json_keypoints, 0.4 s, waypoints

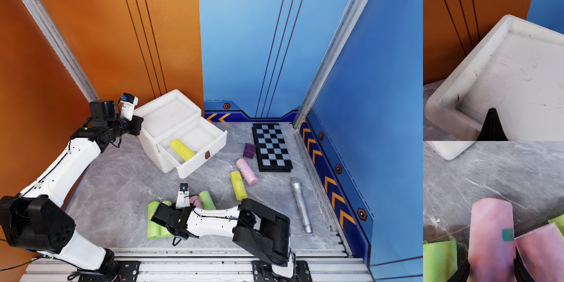R 225 63 38, 64 14 -75, 5 -99 -14, 40. L 495 233 282, 83 -28 -48, -33 -94 -2, 0. Camera -58 -63 795, 65 0 -76, 0 -100 -1
{"right": {"points": [147.4, 46.0, 128.5, 223.2, 92.5, 42.6, 226.3, 33.6, 34.1]}, "left": {"points": [395.7, 267.3, 340.4, 491.7, 223.8, 282.1, 498.4, 242.6, 282.5]}}

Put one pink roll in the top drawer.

{"right": {"points": [90.9, -2.8, 246.7, 180.6, 36.6, 176.7, 185.6, 17.3, 175.1]}, "left": {"points": [395.1, 268.7, 330.1, 487.1, 226.2, 265.0, 493.7, 245.5, 265.0]}}
